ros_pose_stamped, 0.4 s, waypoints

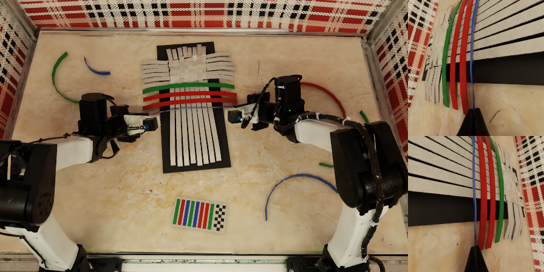R 449 -102 40, 46 68 -57, 76 2 64, 0. L 421 174 37, 59 -57 -57, -75 -14 -64, 1. Camera -2 8 859, 40 -1 -92, -1 -100 1
right_pose: {position: {x: 0.4486, y: -0.1018, z: 0.0403}, orientation: {x: -0.526, y: -0.714, z: -0.462, w: 0.015}}
right_gripper: {position: 0.0004}
left_pose: {position: {x: 0.4213, y: 0.1738, z: 0.0366}, orientation: {x: -0.596, y: 0.656, z: -0.462, w: 0.030}}
left_gripper: {position: 0.0009}

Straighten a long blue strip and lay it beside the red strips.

right_pose: {position: {x: 0.4539, y: -0.1019, z: 0.0415}, orientation: {x: -0.526, y: -0.711, z: -0.466, w: 0.015}}
right_gripper: {position: 0.0000}
left_pose: {position: {x: 0.4251, y: 0.1754, z: 0.0388}, orientation: {x: -0.593, y: 0.656, z: -0.466, w: 0.033}}
left_gripper: {position: 0.0000}
